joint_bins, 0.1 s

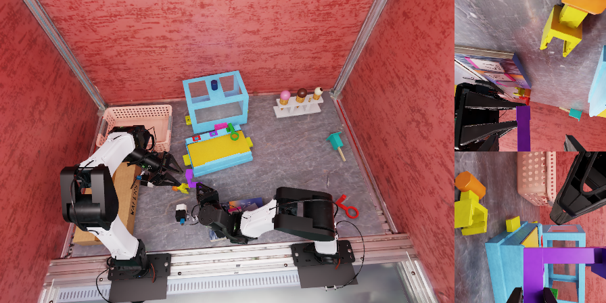R joints 77 111 46 43 48 -65, 228 97 100, 88 42 -23, 26 -1 97, 13. L joints -3 102 73 -76 46 -87, 260 169 124, -22 -70 -68, 97 -9 -22, 48. Camera -119 4 887, 53 -1 -85, -6 -100 -2

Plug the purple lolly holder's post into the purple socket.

128 128 128 128 128 128 0 128 128 128 128 128 128 139
